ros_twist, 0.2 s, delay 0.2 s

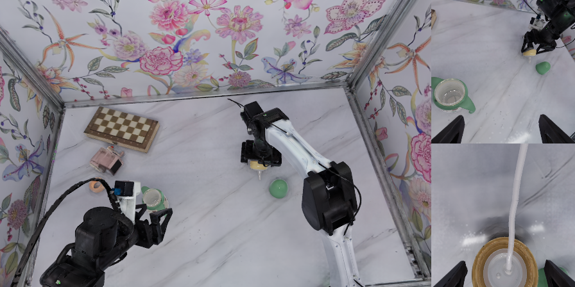R 431 -152 40, -2 -1 -100, -20 -98 2, 78. L 246 149 223, 64 -50 -58, -33 -86 38, 75. Camera 50 2 902, 47 -2 -88, -8 -100 -2

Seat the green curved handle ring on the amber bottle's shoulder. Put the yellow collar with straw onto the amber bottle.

right_twist: {linear: {x: -0.001, y: 0.001, z: 0.000}, angular: {x: -0.02, y: 0.02, z: -0.01}}
right_gripper: {position: 0.068}
left_twist: {linear: {x: -0.035, y: -0.114, z: 0.026}, angular: {x: -0.63, y: -0.17, z: -0.10}}
left_gripper: {position: 0.076}
